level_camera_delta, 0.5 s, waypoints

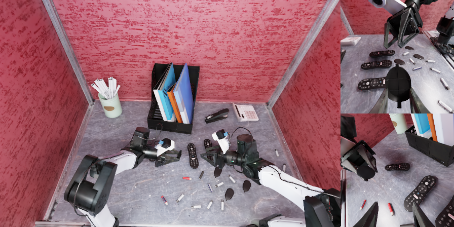R 171 754 409, -81 42 40, 56 41 72, 51. L 39 765 399, 96 26 -1, -1 2 -100, 33. Camera 910, 1 76 65, 100 -1 0

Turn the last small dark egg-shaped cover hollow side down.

R456452510551449529501 L532456525498497469467
